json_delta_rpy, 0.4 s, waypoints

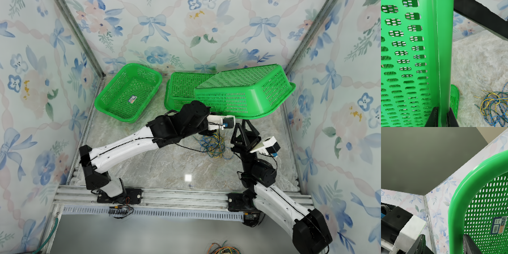R 196 -187 422, 58 32 75, 70 -67 -25, 40. L 255 -119 370, 56 -71 -43, -73 -17 -66, 10. Camera -125 -18 998, 46 1 -89, 4 -100 2

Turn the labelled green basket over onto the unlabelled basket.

{"right": {"position": {"x": -9.0, "y": -25.4, "z": -40.0}, "rotation": {"roll": 2.2, "pitch": 7.3, "yaw": 11.5}, "grip": 0.56}, "left": {"position": {"x": 77.9, "y": 53.3, "z": -30.0}, "rotation": {"roll": 5.7, "pitch": -6.3, "yaw": 11.3}, "grip": 0.00}}
